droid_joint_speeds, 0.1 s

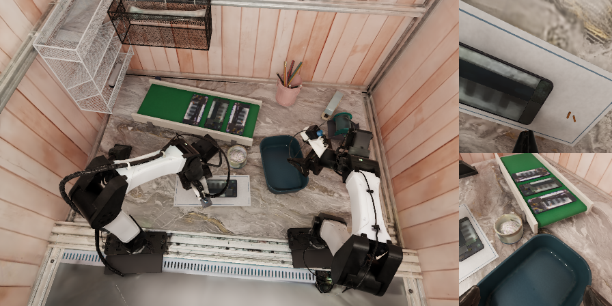R joints -16 55 39 -40 -52 -49, 247 -238 186, 55 67 -51, 77 -64 -2, 92. L joints -47 93 58 -51 0 111, 197 99 57, 5 -4 -100, -38 92 -5, 1. Camera -151 0 942, 46 -2 -89, -3 -100 0

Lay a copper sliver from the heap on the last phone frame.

[0.00, 0.00, 0.00, 0.00, 0.00, 0.00, 0.00, -0.14, 0.28, 0.33, -0.05, -0.01, -0.13, 1.00]
